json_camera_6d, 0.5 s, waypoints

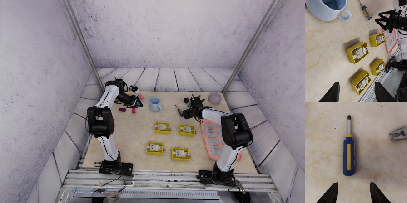R 263 96 1010, -20 14 97, 94 -27 23, 46. L -93 31 873, 71 46 54, 66 -18 -73, 49. Camera 890, 0 -65 -76
{"right": {"position": [0.263, 0.096, 1.010], "rotation": [-0.294, -0.952, 0.083, 0.935, -0.269, 0.231], "gripper": 0.046}, "left": {"position": [-0.093, 0.031, 0.873], "rotation": [0.236, -0.872, 0.429, 0.662, -0.179, -0.728], "gripper": 0.049}}

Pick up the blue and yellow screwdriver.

{"right": {"position": [0.249, 0.082, 1.014], "rotation": [-0.294, -0.956, -0.004, 0.927, -0.286, 0.241], "gripper": 0.045}, "left": {"position": [-0.093, 0.031, 0.873], "rotation": [0.242, -0.874, 0.422, 0.660, -0.170, -0.732], "gripper": 0.050}}
